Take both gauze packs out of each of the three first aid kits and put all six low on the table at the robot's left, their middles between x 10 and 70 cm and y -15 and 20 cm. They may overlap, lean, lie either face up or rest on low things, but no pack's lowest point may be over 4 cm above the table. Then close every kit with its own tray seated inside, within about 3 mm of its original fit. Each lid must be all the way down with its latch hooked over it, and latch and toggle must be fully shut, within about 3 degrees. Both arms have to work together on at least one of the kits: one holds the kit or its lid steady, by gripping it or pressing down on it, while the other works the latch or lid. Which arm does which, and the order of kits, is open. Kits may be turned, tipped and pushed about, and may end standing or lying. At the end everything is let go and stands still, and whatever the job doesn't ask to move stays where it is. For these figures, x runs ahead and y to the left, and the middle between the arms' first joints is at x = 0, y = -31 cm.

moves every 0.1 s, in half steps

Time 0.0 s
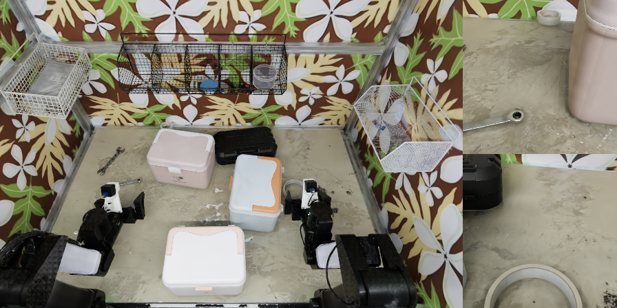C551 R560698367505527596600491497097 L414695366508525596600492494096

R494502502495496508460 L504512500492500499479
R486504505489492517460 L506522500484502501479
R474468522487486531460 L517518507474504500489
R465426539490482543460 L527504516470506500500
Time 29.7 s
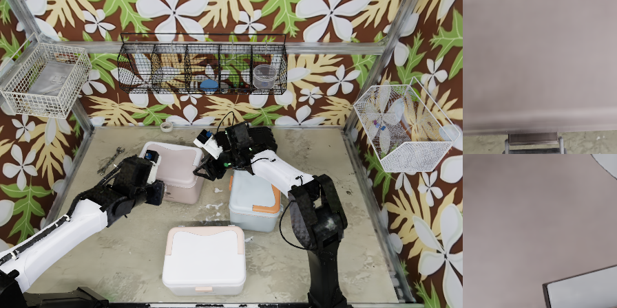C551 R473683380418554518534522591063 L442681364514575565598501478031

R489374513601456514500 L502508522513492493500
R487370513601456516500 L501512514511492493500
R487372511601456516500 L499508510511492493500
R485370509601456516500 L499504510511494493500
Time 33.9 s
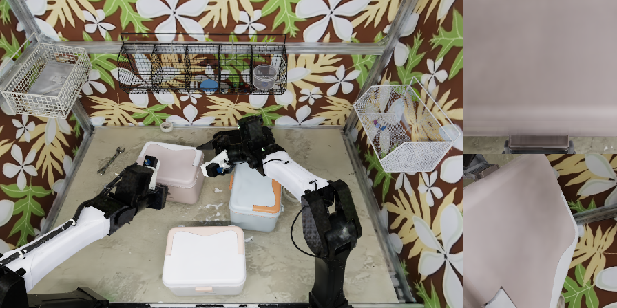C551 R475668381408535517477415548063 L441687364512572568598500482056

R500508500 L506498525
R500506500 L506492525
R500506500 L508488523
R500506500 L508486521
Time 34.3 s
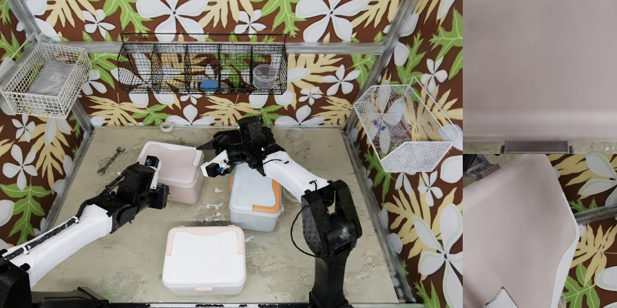C551 R475668381408535517476416548063 L442688365512573568598500482056

R500506500 L507488519
R500504500 L507488519
R500504500 L507488519
R500504500 L505490516
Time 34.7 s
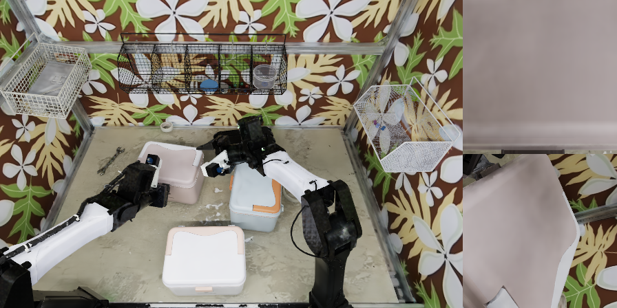C551 R475668381408535517476416548063 L442687366513572568598500482056

R500504500 L503492510
L500496506
L500498504
hold
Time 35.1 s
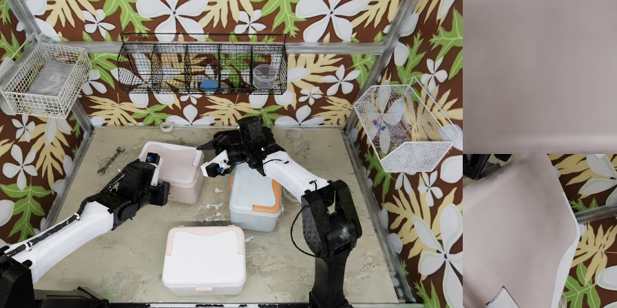C551 R475668381408535517476416548063 L442686367513572568598500482056

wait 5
L500500502
L502500502
L502500504
L502500506
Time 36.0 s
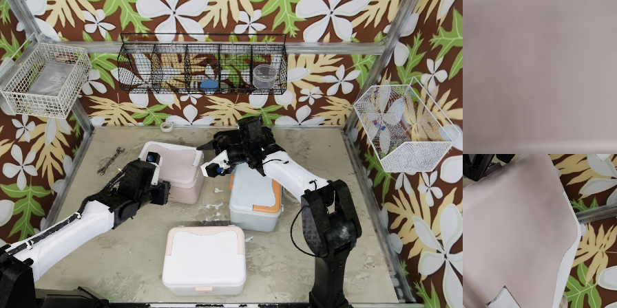C551 R475668381408536517476416548063 L443686368513572568598500482056

L502500506
L502500506
L500500504
L500500504
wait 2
L500500502500500500495
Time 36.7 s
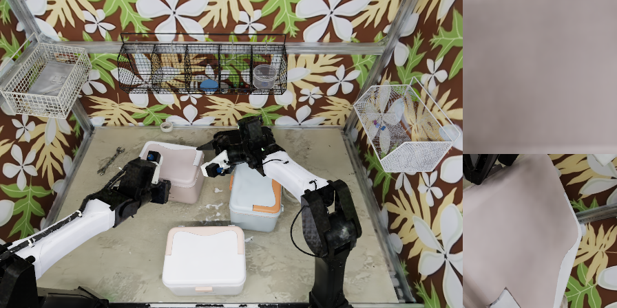C551 R475668381408536517476416548063 L443686369513572568598500482055

L500500502500500500495
L500500502500500500492
L500498502500500500492
L500498500500500500492
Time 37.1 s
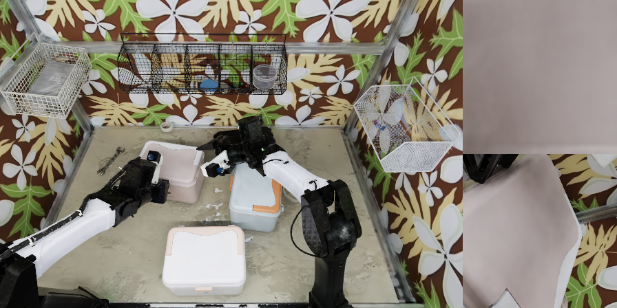C551 R475668381408536517476416548063 L443686369513572568598500482044

L500498500500500500492
L500498500500500500492
L500500500500500500492
L500500498500500500492
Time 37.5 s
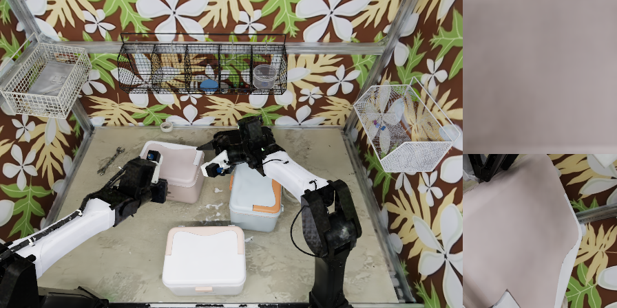C551 R475668381408536517476416548063 L443686369513572568598500482032

L500500498500500500492
L502500498500502500495
hold
hold
L502500498500502500506
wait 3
L498502494496500502500
L497504490492500503500
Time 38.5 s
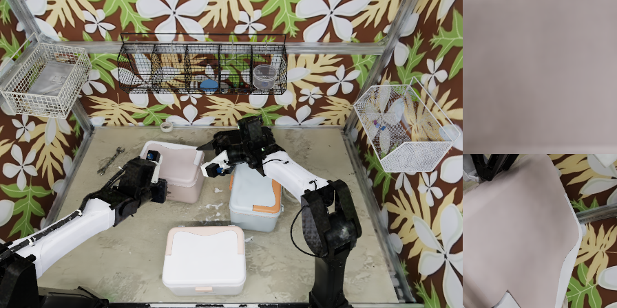C551 R475668381408536517476416549063 L442686369513572568598500482030

L495496488486500505500
L493490483479500506500
L493480485473500508500
L493474485471500508500
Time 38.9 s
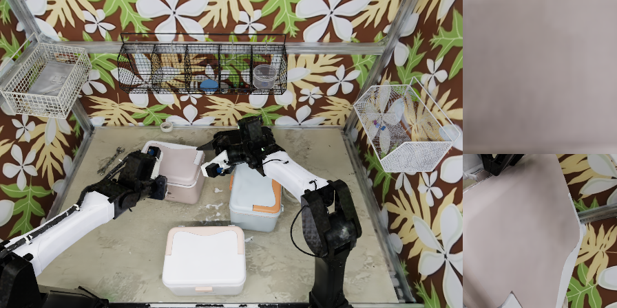C551 R475668381408536517476416549063 L443682369512577563598500481030

L493468491469500508500
L495464494469500506500
L496462500473500506500
L500462504478500504500
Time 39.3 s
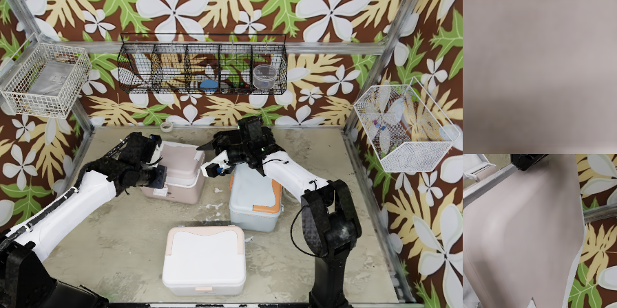C551 R475668381408536517476416549063 L443675370510584553598500481030

L499466508486498503500
L501472512492498501500
L499480510
L499486510
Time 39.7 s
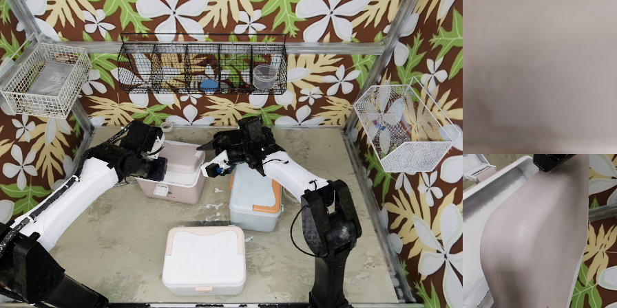C551 R475668381408536517476416549063 L444671372510587548598500481030

L499490508
L498494506
L498494506
L498496506
L498496506
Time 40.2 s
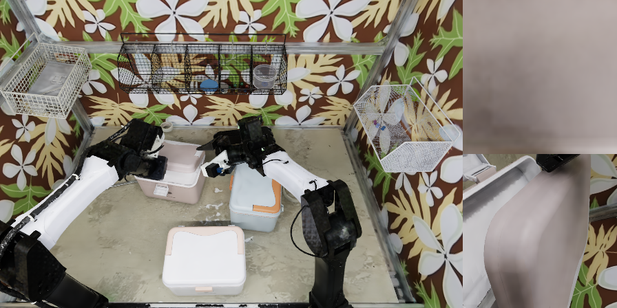C551 R475668381408536517476416549063 L444671372510587548598500481030

L498496506
L498496506
L498496506
L498498504
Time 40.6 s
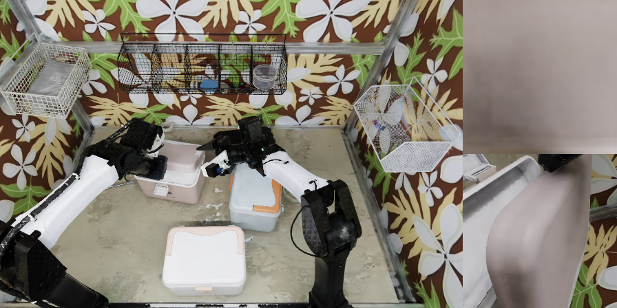C551 R475668381408536517476416549063 L444671372510587548598499481030

L498498504
L498498504
L498498504
L500498504
L498498504
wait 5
R494502503502502500500
R488502505
R473508508
R461512509
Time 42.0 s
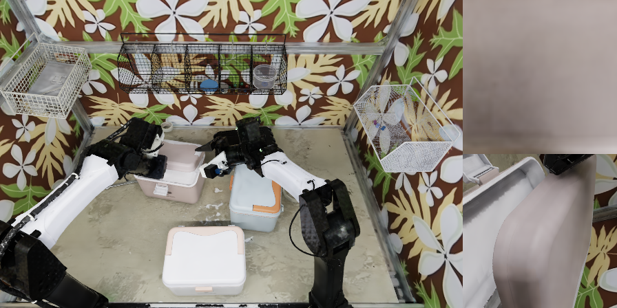C551 R473670381408536516475416548063 L444670373510587548598499481030

R455512510
R453502512
R462484517504504502500
R472468520506504504500
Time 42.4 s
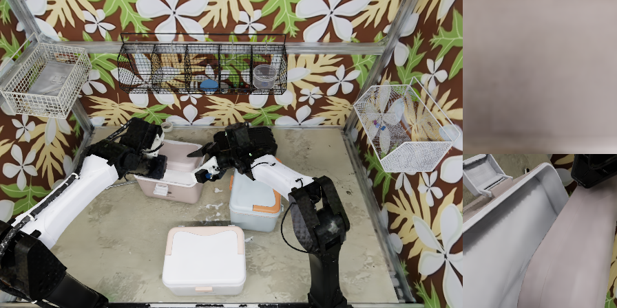C551 R467675380409538514474417550063 L444670373510587548598499481030

R484462521506504504500
R491466517506504504500
R493474513 L502498502502500500515
R495482512 L502498504504500500515
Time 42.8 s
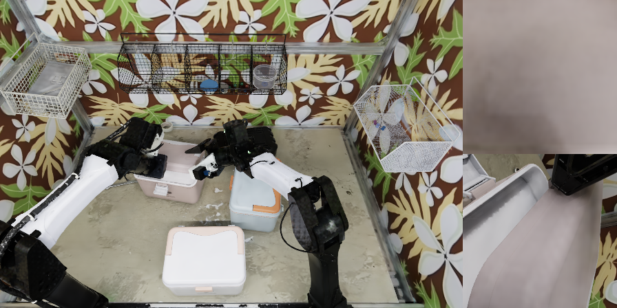C551 R466673381408537515475416549063 L444670374509586550598500482040

R495482512 L502494500510500497510
R495480512 L501494490512500497500
R495478510498504504500 L498490476523500494500
R495480508494504503500 L495484457531502492500
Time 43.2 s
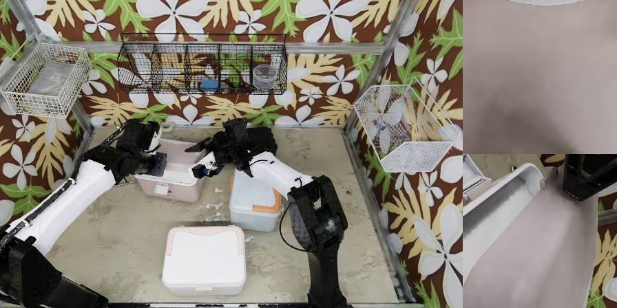C551 R466672382408537516476417550063 L442668375510580560599500484045

R499478508483508507500 L497490444527502492500
R503480508475510510500 L499492444523504494500
R509476515463514515500 L506506456507498491500
R512470521452516520500 L503528462491492489500
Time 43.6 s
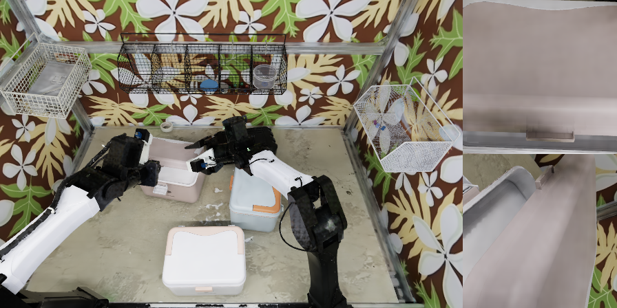C551 R465670383408535517482423561063 L440663369512570571599498485045

R513458533444518524482 L498538478472470476500
R517452541438520527482 L493546483457452462500
R518450552436520527489 L490544499444428449500
R518456552431520529500 L485540509439412439500
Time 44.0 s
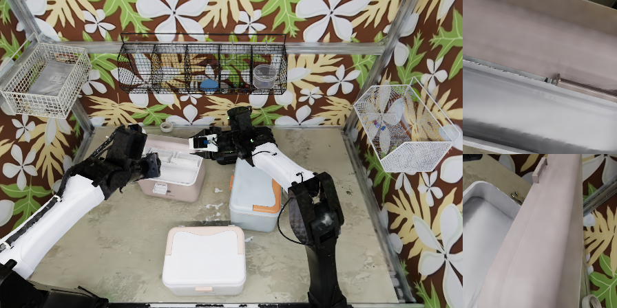C551 R467664391406529518498442581045 L439664374508575565597480512045

R520466554432518527500 L483540511437400435500
R520474554432516527500 L484542505435394433500
R520482552440514523500 L486542503437394435500
R520488550444512522500 L488540501439392437500
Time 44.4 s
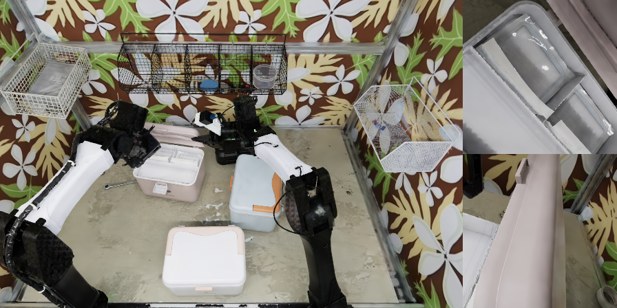C551 R469659400405523520512469594045 L435664385505584554567457561045

R517494541457510517495 L488540499444402443500
R515496535467508513495 L490538495450412450500
R512498523479504508495 L495536488459438463500
R511496515490502505500 L499534482466460473500
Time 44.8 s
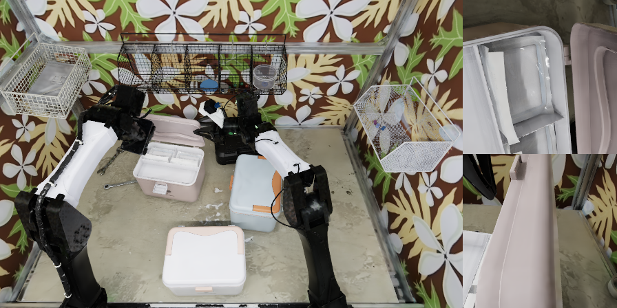C551 R470659405404521520517485597039 L432664392505588546525454585045

R509496509 L507532468471480484500
R510498505 L509532463473492490500
R510500505 L511534459474498494500
R510500505 L511534461474500496500
